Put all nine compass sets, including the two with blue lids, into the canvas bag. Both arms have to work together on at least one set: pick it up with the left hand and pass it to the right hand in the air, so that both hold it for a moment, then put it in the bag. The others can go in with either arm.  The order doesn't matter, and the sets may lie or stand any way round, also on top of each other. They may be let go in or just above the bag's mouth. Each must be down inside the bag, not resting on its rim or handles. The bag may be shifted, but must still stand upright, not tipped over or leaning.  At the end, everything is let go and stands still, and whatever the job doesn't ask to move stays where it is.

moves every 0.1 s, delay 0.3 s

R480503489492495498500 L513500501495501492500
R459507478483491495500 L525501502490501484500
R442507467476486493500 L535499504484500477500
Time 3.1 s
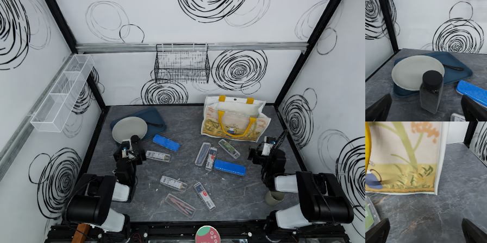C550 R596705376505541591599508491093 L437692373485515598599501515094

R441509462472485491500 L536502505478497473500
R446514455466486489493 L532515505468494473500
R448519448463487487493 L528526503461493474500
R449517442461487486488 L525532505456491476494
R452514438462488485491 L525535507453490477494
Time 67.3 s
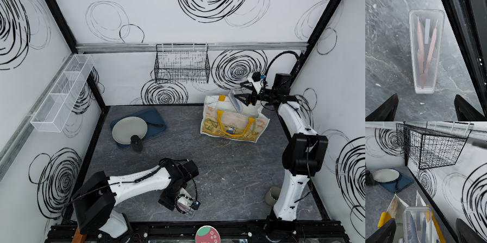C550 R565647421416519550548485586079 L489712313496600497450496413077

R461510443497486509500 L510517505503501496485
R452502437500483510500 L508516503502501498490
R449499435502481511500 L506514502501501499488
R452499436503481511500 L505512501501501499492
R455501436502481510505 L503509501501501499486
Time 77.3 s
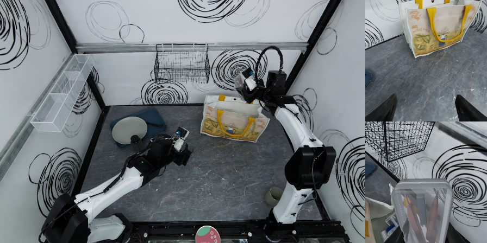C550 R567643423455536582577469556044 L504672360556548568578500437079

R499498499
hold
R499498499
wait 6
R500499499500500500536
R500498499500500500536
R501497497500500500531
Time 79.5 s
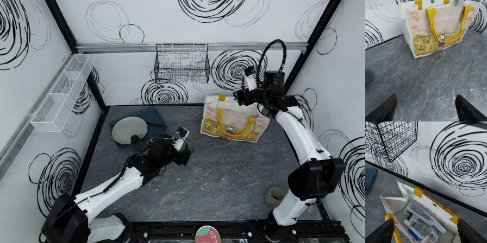C550 R566641409476552582594493533084 L504671360556547568577499437079

R511501493497508501500
R508499494498505501500
R506498494499504501500
R505497495
R503497497
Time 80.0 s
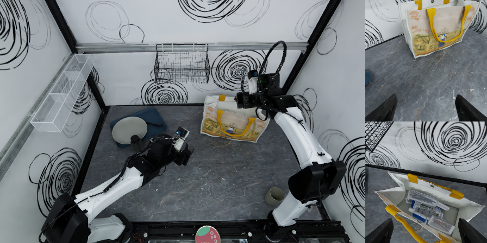C550 R569644406486560579598499518084 L504671360556547568577499437079

R502499499
R501502500
R500504501
R500503501
R500503501
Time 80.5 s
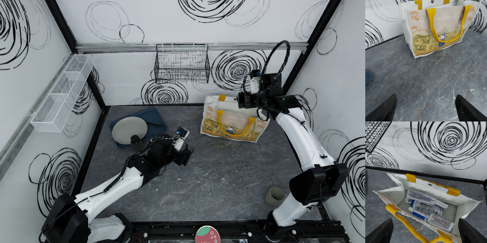C550 R570642404488560579599500515084 L504672360556547568577499437079

R500503501
R499503501
R499503501
R499503501
R500503501
R500503501
R500503501
R499502501
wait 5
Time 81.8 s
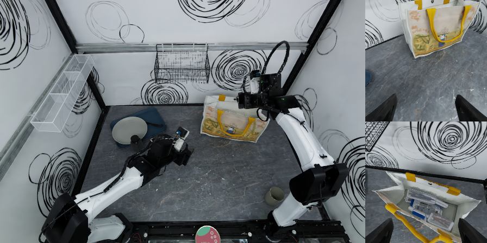C550 R570643404488560579599500515084 L504672360556547568577499437079

hold
hold
hold
hold
hold
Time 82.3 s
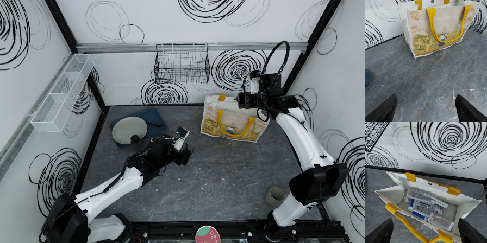C550 R570643404488560579599500515084 L504671360556547568577499437079

hold
hold
hold
hold
hold
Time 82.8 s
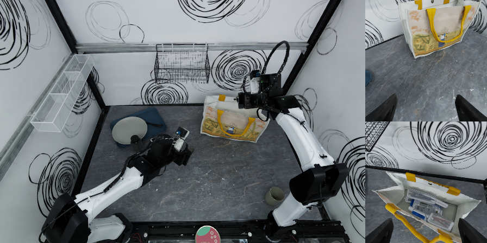C550 R570643404488560579599500515084 L504671360556547568577499437079

done
